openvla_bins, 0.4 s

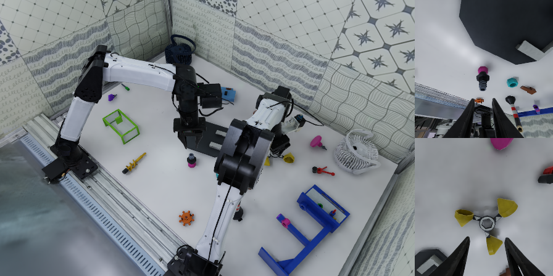R 230 30 977, 24 51 83, 42 72 -56, 54. L -54 23 940, 1 80 59, 100 -5 4, 28. Camera 856, 0 -62 -79

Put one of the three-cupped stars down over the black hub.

130 133 135 128 128 128 155 128 128 128 128 128 128 79
